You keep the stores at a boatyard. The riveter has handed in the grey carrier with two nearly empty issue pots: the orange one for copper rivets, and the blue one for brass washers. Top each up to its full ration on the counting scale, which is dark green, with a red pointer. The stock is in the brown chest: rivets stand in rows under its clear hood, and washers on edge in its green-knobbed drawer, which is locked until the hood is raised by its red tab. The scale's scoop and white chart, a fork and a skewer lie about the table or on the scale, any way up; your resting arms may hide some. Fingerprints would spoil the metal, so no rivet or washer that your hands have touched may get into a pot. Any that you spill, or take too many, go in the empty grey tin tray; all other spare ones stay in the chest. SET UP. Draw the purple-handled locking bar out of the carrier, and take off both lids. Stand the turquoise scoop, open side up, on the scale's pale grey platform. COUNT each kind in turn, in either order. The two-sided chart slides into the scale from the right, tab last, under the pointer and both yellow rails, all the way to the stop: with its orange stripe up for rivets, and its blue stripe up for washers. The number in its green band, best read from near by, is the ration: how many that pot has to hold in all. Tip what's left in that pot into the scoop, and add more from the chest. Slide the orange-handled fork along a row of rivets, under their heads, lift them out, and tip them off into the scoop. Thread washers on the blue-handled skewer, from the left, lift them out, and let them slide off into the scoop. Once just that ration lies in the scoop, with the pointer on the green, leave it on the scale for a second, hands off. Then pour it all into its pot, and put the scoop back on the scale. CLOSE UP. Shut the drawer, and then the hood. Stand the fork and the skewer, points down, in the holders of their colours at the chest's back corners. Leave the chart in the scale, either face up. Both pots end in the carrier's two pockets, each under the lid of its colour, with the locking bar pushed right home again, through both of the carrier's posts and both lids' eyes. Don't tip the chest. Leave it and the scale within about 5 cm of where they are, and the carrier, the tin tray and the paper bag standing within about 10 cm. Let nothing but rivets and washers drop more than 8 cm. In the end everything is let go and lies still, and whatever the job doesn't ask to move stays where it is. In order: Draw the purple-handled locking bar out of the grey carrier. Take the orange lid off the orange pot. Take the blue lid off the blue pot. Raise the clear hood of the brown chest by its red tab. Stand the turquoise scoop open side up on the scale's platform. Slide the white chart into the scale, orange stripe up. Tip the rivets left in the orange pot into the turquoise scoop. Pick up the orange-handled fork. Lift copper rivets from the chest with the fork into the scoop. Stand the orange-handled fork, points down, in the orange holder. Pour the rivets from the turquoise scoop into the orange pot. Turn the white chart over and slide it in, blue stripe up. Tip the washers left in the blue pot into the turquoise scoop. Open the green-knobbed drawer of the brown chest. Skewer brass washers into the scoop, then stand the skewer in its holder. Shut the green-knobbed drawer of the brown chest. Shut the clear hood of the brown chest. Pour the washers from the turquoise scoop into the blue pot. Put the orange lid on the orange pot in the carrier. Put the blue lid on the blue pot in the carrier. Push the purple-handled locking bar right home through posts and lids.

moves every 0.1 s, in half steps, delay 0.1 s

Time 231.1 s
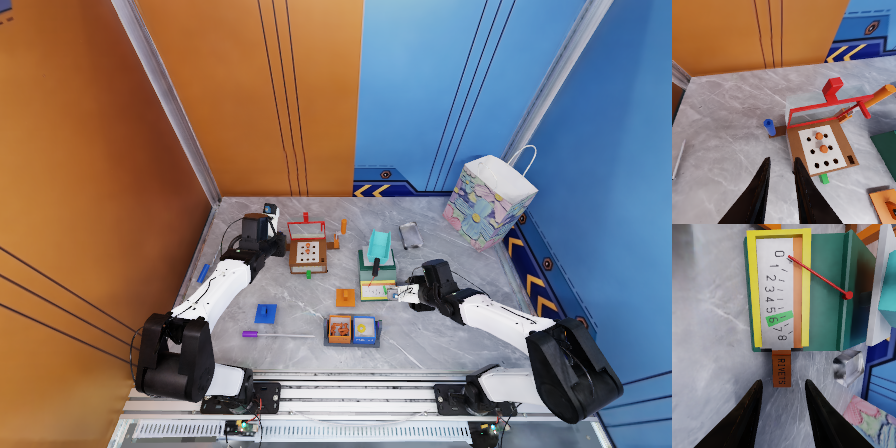C550 R556708356472579554498443582043 L454677384513562578599500484024

R494522509
R494522509
R494522509
R492520510
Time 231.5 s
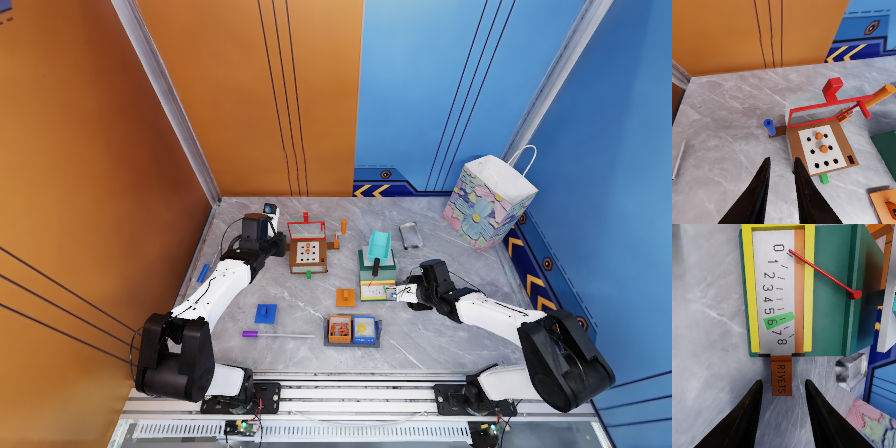C550 R555711357472579554498443582043 L454677384513562578599500484024

R492520510
R492520510
R494516509
R495510507
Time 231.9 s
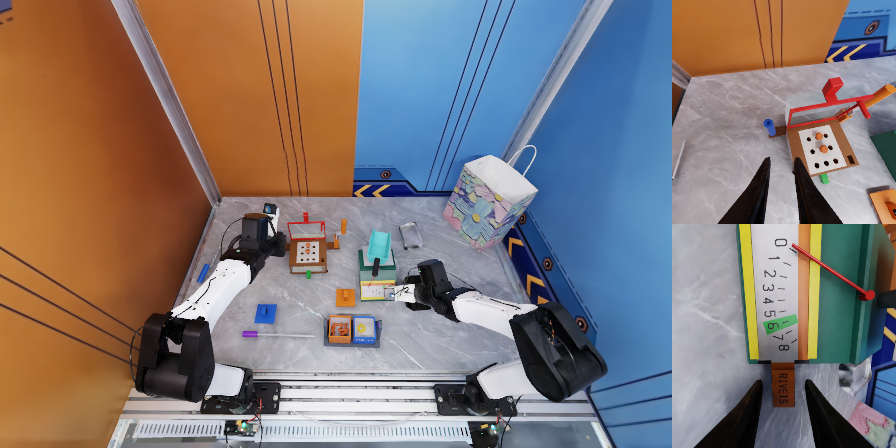C550 R554713358472580554498444583043 L454677384513562578599500484024

R497506505
R498506502
R498506502
R498506502
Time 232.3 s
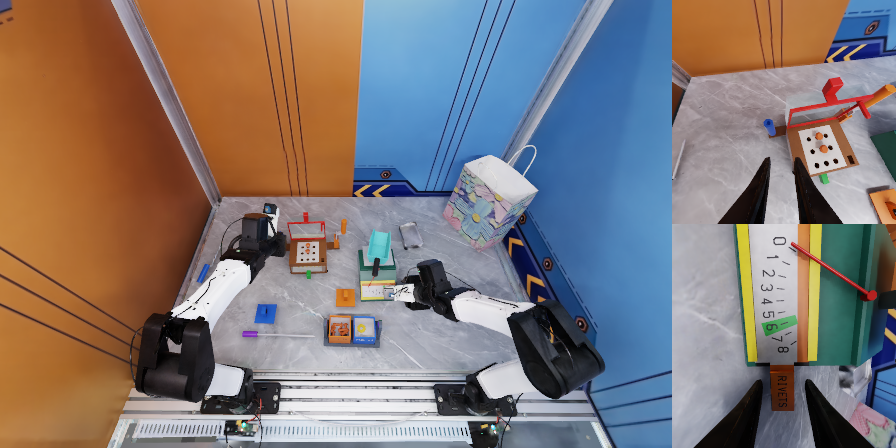C550 R554713359472579554498443582043 L454677384513562578599500484024

R498508502502500498460
R500506502502500498460
R500502502502500500478
R500502500502500500480
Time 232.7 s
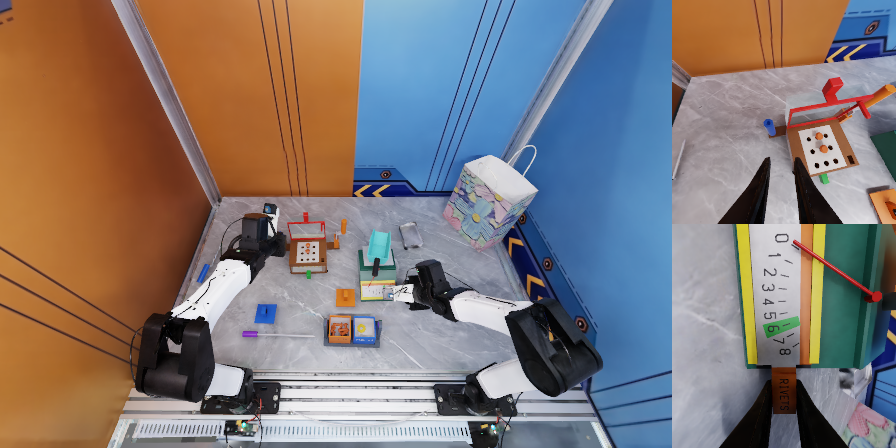C550 R554714359472579554498443582021 L454677384513562578599500484024

R500502500500500500480
R500502500500500500480
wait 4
R511502502 L512496489502508508500
R519502502 L525492481503514516500
R527502503 L531490473504520522500
R531502502 L534488467505524525500
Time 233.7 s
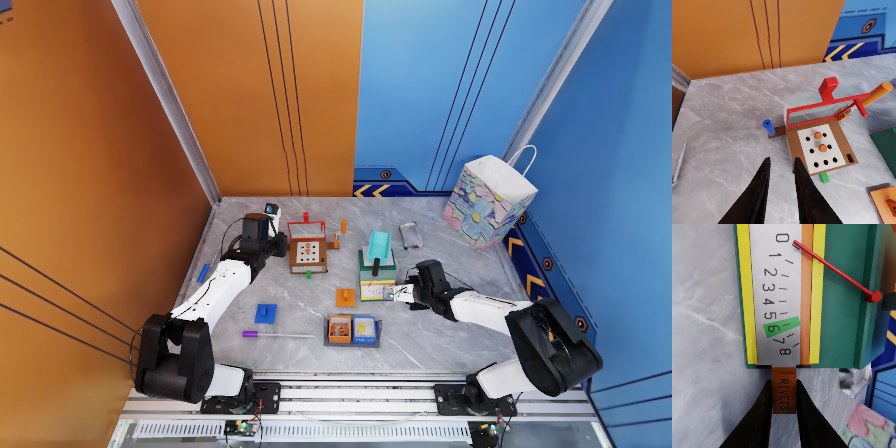C550 R554714359472579554497443582021 L456676383514561578598503481024

R543502502 L531492459504526532500
R553502501 L531498453504528538500
R563502500499506496490 L534502448504532540500
R569502500501508494490 L534502448504532542500
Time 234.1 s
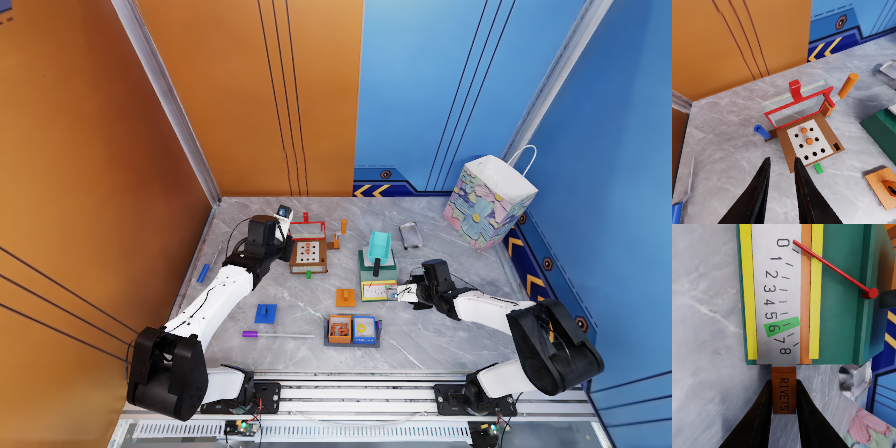C550 R556714359468578553496443582021 L463671378518559579593516467024

R571502500501508494490 L531502451505532544500
R569500500500508492490 L531502451505532544500
R569500500500508492490 L531504451505532546500
R572500502500508492490 L529504451505530546500
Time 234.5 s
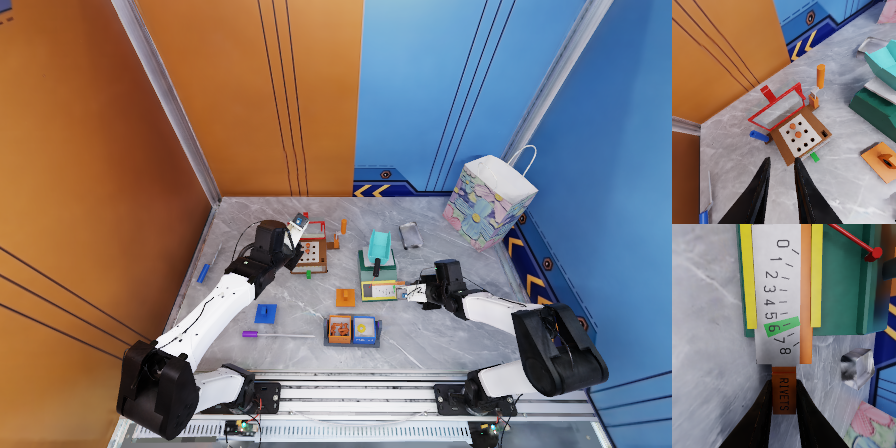C550 R563714359467578553497443582021 L470668372522558579581534452024

R569500500500508492490 L529504451505530546500
R569498500500506492490 L527502452505530546500
R569498500500508490490 L527498454507530544500
R567498501500506490490 L527492454509530543500
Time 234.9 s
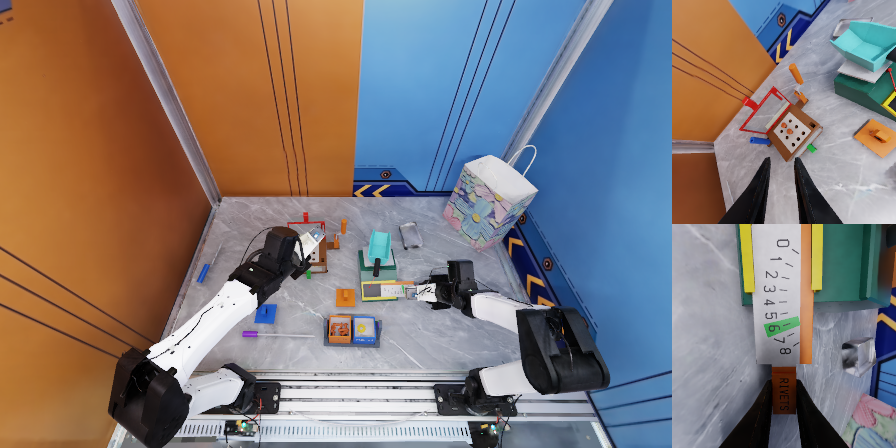C550 R571714359467578553498443582021 L477667364524560576561552440024

R576496501500506492490 L543480442513540555500
R588496501500504490490 L558468431517552564500
R577492497499504494490 L566460423520560571500
R556486495497500496490 L562460422521560575500
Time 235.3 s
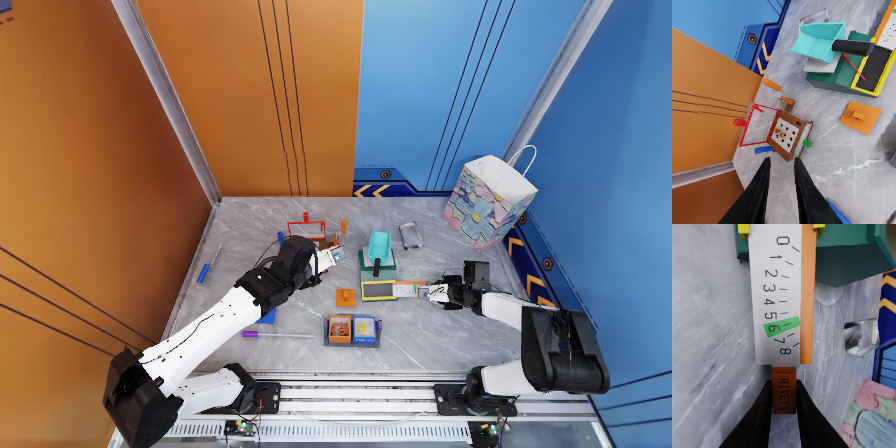C550 R581714360470578554500443582021 L486664355529561574533566433024

R514476481493496506490 L558466423522560579500
R482468469489494515490 L556472425522560581500
R441442442482494532490 L555480428521560585500
R416418425475496546490 L555486428522560587500
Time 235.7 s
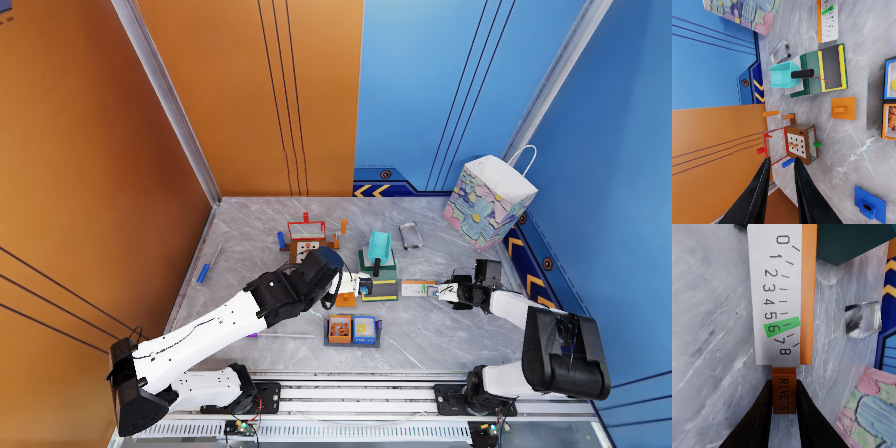C550 R586713358471580553502445583021 L500656342535562570485578439024

R392394412464502562490 L553484428522560587500
R380386402452510575490 L553482428523560585500
R377392404437520580490 L537488440521550575500
R378400410423526583490 L525494452519542565500
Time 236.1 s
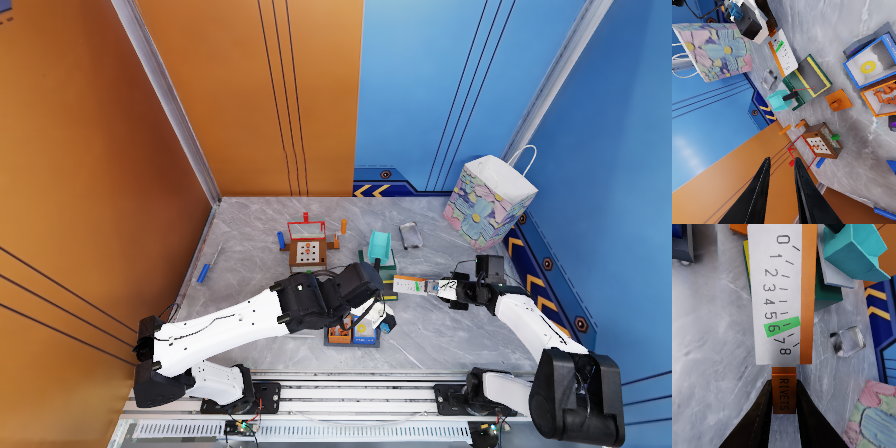C550 R572697350453575547515455588021 L514650330536567566440570461024

R381416424410528577490 L499504474514524548500
R386426431402526569490 L488508490509512533500
R380438422394518560490 L482512500505504524500
R377444408391510555490 L486510501503500516500
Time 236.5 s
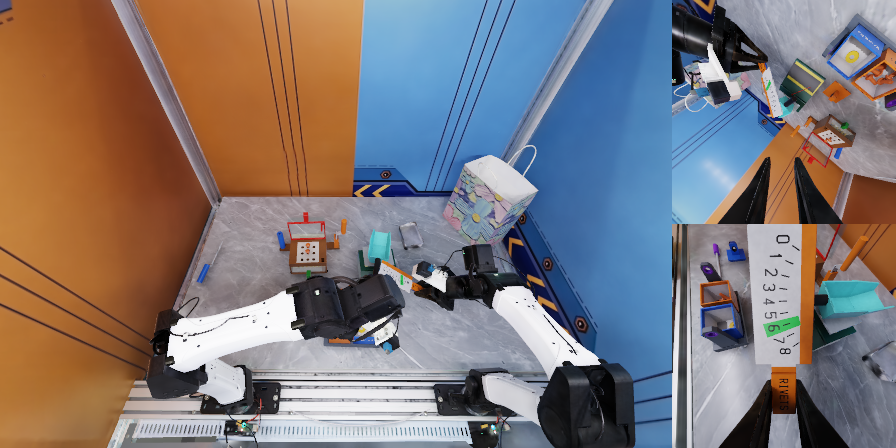C550 R554685343433569527533495594021 L517648325532569564423559475024

R376434403403498556490 L490506502504500511500
R379420408420490561490 L492506502504500509500
R403414432445488560490 L494506501502500508500
R423414454465488558490 L498504500
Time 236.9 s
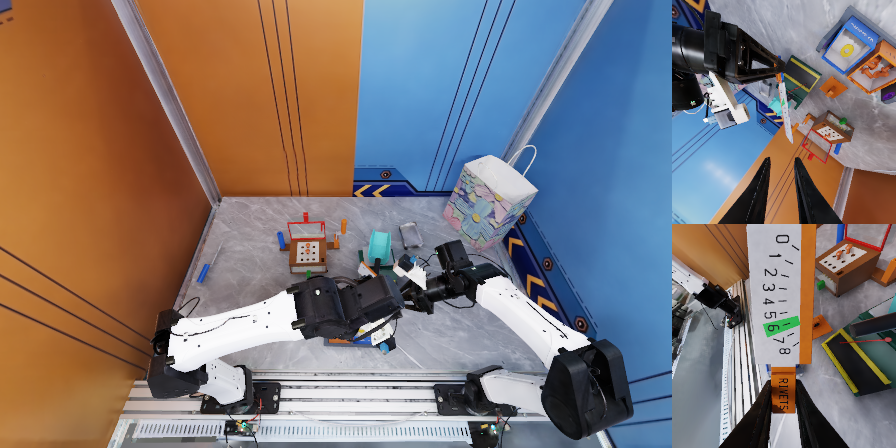C550 R536679332418557499527541587021 L516649326530570565421556476024

R457438470478494541490
R477456478485494527490
R490464482493496518490
R496468482497494515490
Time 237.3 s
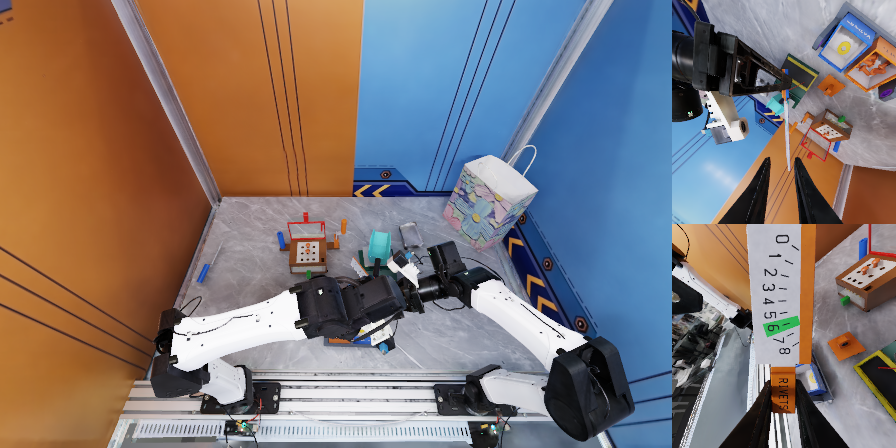C550 R528673330410542492518554582021 L515649326528570565419554476024

R498474480496494511490
R500478480498494511490
R500482482498496509490
R501490485497496505490
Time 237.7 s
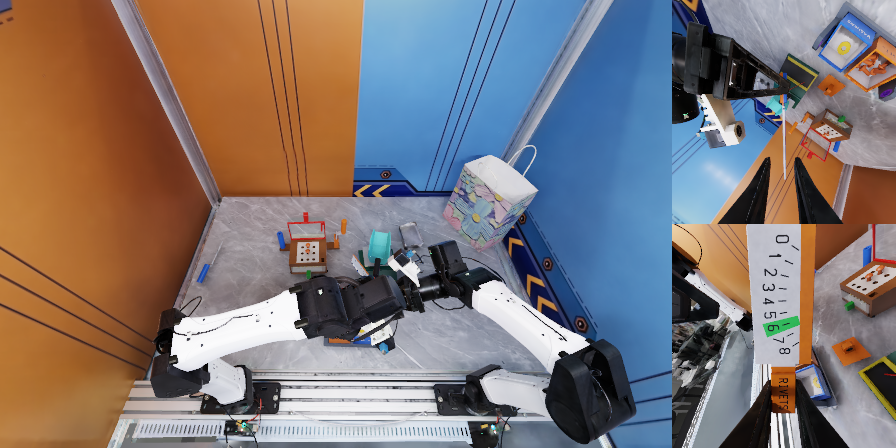C550 R528671329408538491515555582021 L515649326528570565419554476024

R501496494
hold
hold
hold
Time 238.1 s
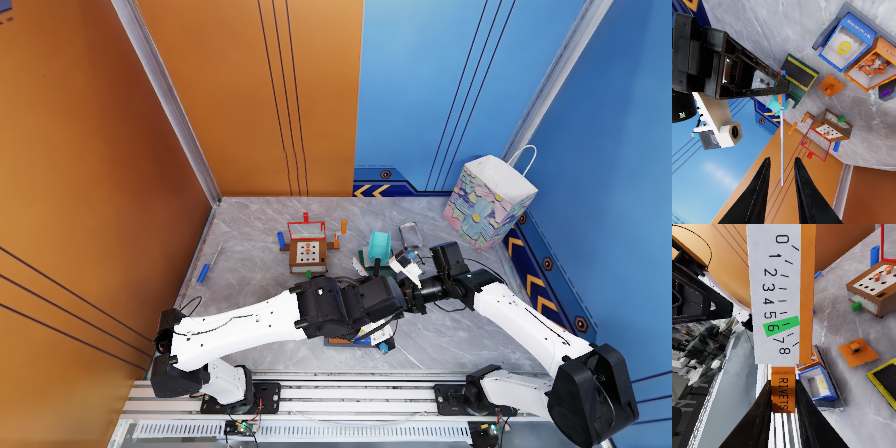C550 R528669327407536489513557581021 L515649326528570565419554476024

R501502504
R501502504
R499500504
R499500504
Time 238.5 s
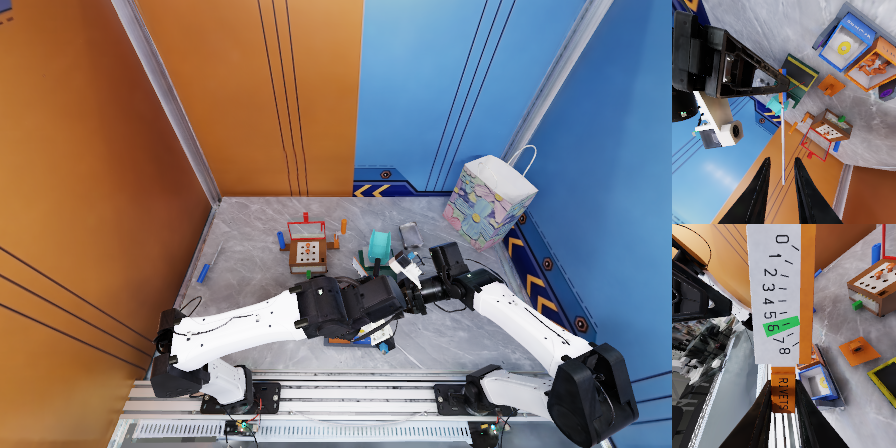C550 R528670327408536489513557581021 L515649326528570565419554476024

R499498504
R501498504
R501496504
hold
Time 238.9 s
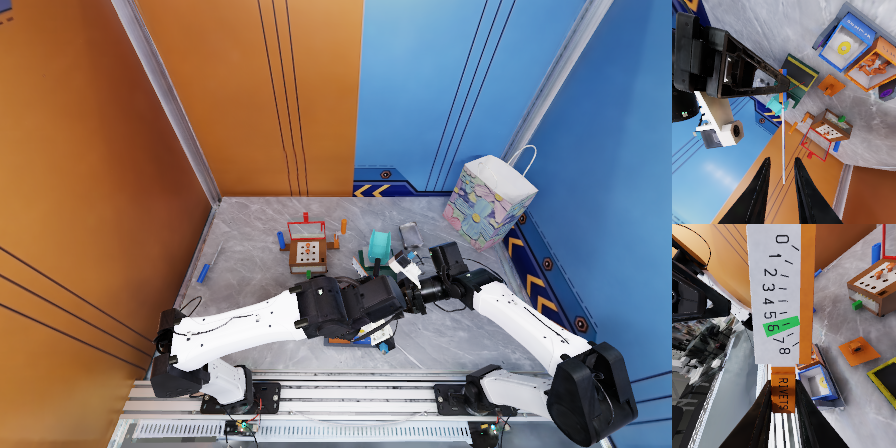C550 R528670327408536489512557581021 L515649326528570565419554476024

hold
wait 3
L505512513500498500500
L509524527500496500500
L515534534
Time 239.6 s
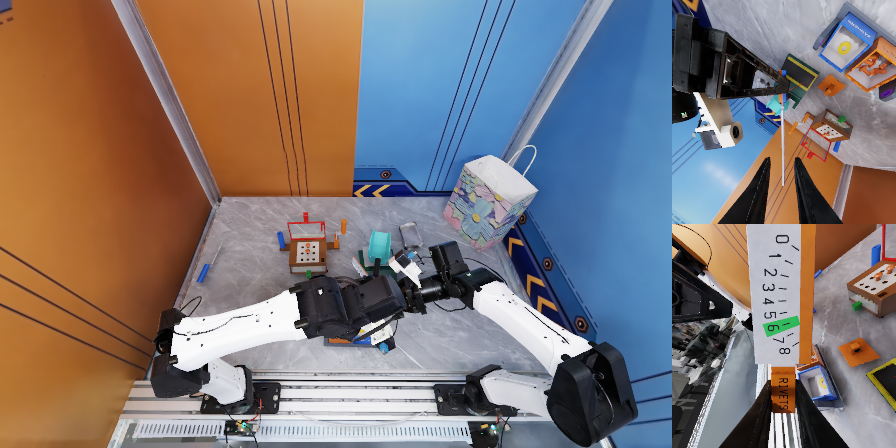C550 R528670327408536489512557582021 L516649326528570566420555476024

L516548540
L517556535497500507500
L519556533497502507500
L517544521
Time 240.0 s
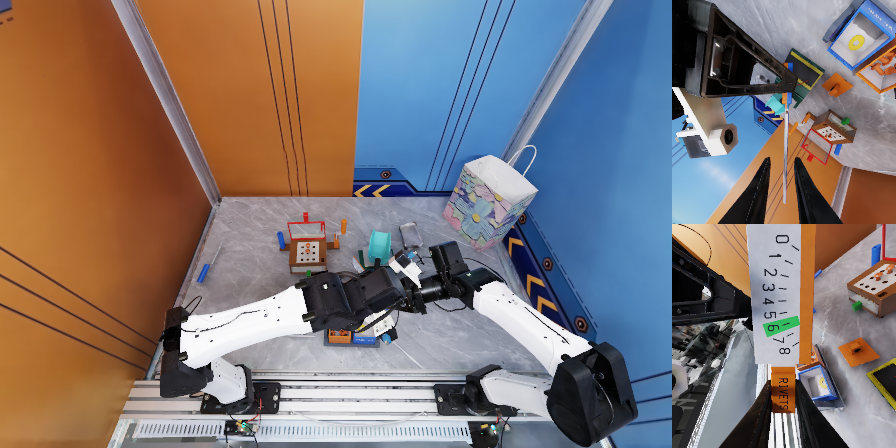C550 R528670327408536489512557582021 L517652332527569567421556474024

L511534512
L507526505
L503524504
L501526504497502507500
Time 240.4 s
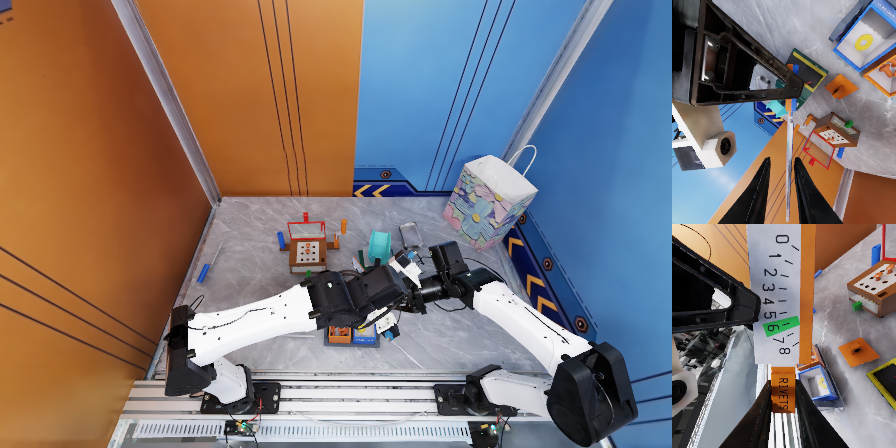C550 R528670327408536489512557582021 L519654333528569567421556474024

L499522504497502505500
L500516502499502504476
L500506500500500502476
L502500500500500500492
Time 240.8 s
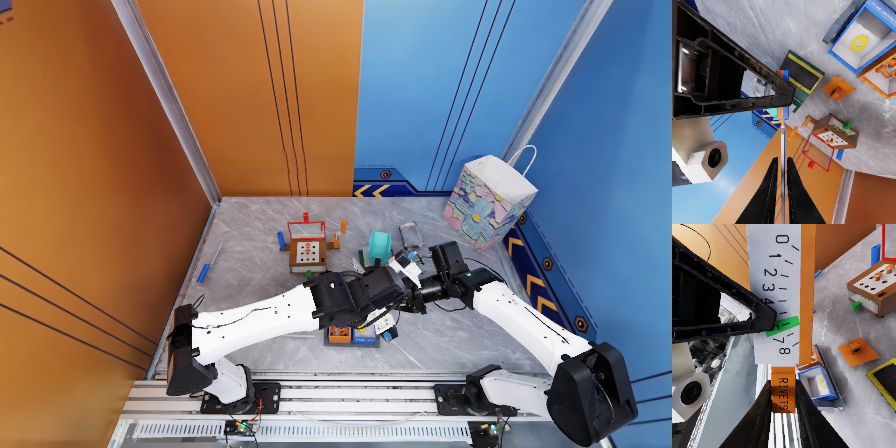C550 R528670327408537489513557582021 L519657334527571566420554474005

hold
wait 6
R500500500500502500522
R500500500500502500522
R500500500500502500519
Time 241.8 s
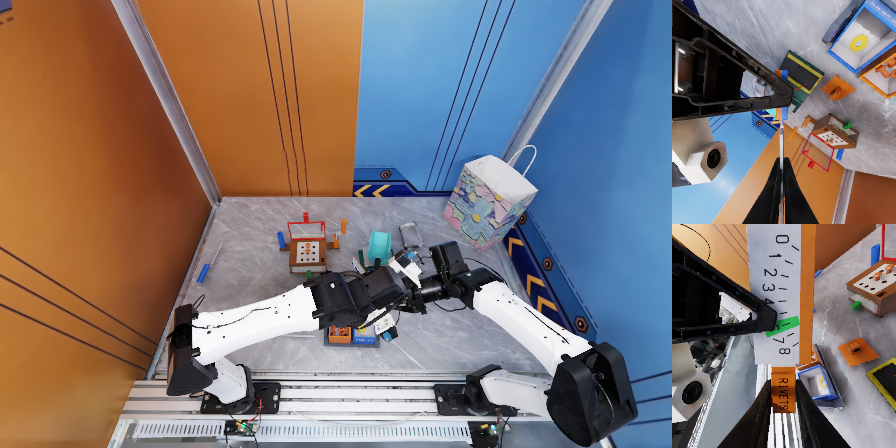C550 R528670327408537489513556582032 L519658334526571565419553474002

L498494500
L498490498
L498490498
R523494502 L498490498
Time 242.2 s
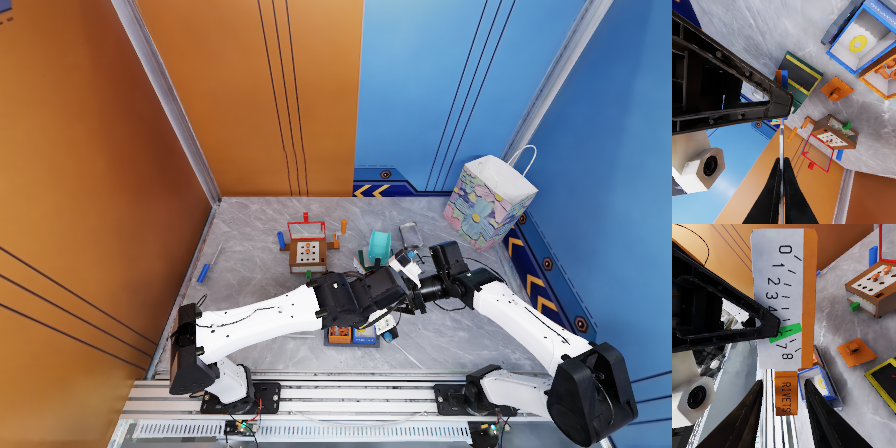C550 R528669327407537490513556582042 L519659334526571565419553474002

R546488505 L498490498
R558478507500502502500 L498490498
R556470503 L498490498
R540462506499504515500 L496464501496490482499
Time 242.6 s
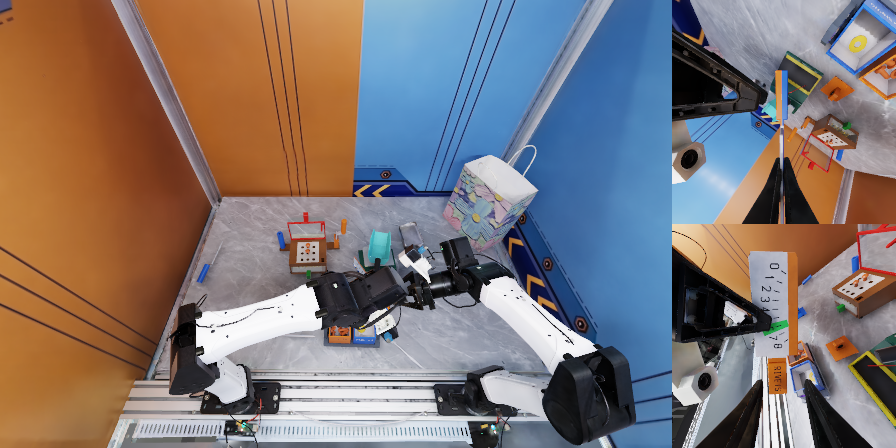C550 R535667331408538495518554583042 L519658334526571565419553474002

R528454517498510523500 L496440503492478469499
R522440530500520531500 L495408505486464450499
R519428543501526536500 L489394508479452437499
R517430544498528539500 L484414509474444430499
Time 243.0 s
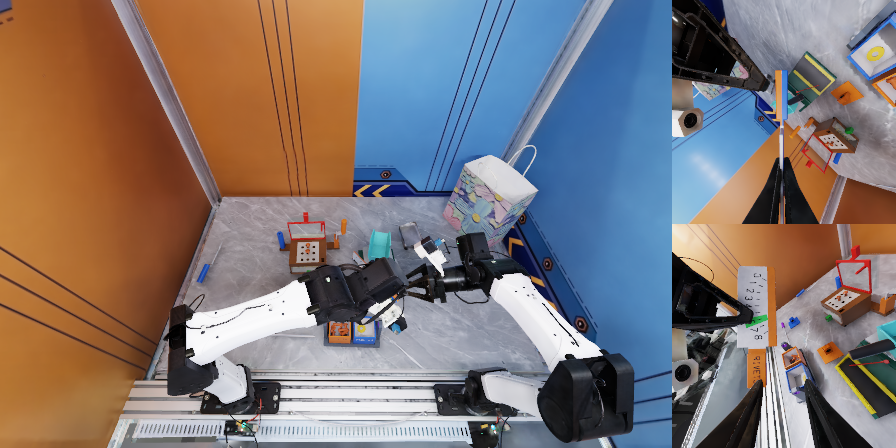C550 R541661336405531505522553582042 L520648334532567566433566465002

R513434544495524538500 L484440509469440429499
R513436544495522536500 L488480511467438429499
R514434548495522534500 L495498513467436429499
R516438550496522531500 L503508514470436424499
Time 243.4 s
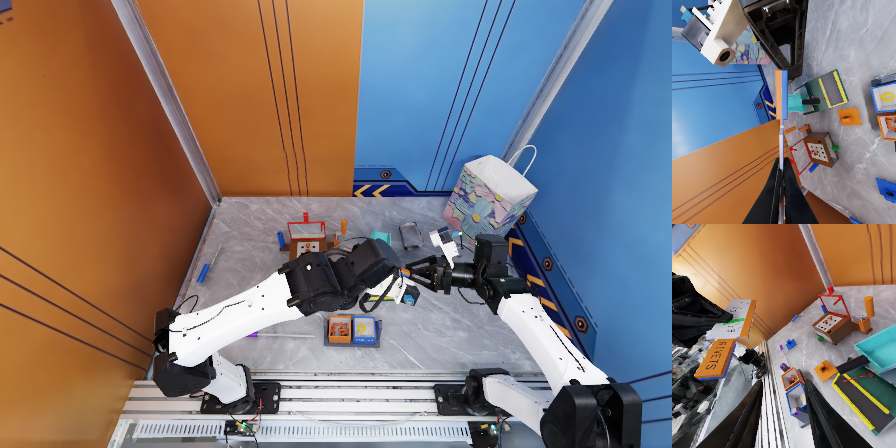C550 R543654342403516520525558577042 L519637335537563568473578443002

R518438549498524529500 L507514517476436419499
R513452536502516520500 L512518520479434416499
R509468525502512512500 L517514523483432414499
R505486515501506506500 L526520525486434411499
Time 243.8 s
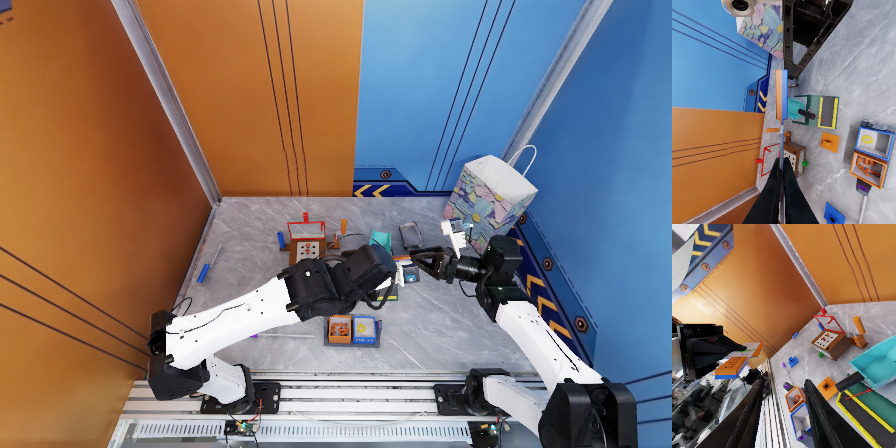C550 R545646347404504529525563574042 L520640336538559571520570432002

R505498513499506504500 L531532524486434409499
R504504511 L535558523486438409499
R504508511 L540576525485440407499
R504508509 L535574523488448421499
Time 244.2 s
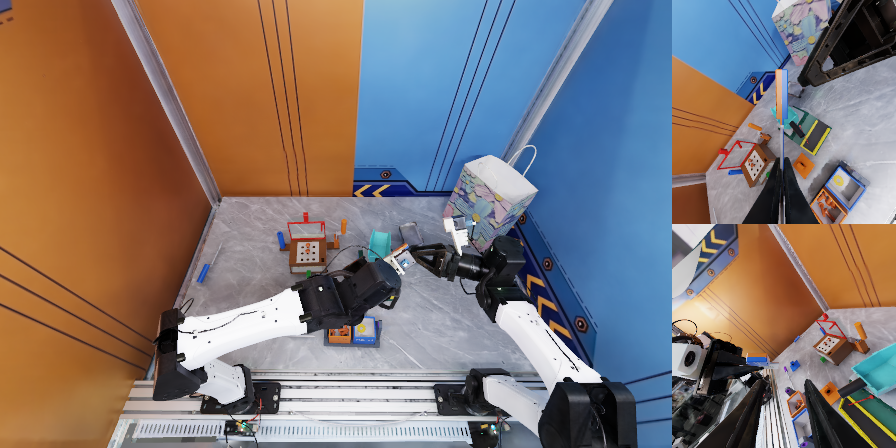C550 R546645348405501530524563574042 L524648338538551578563547439002

R503506505 L533562522492456430499
R500504502 L526532519496470452499
L515518515500480471499
L507508513503486485499
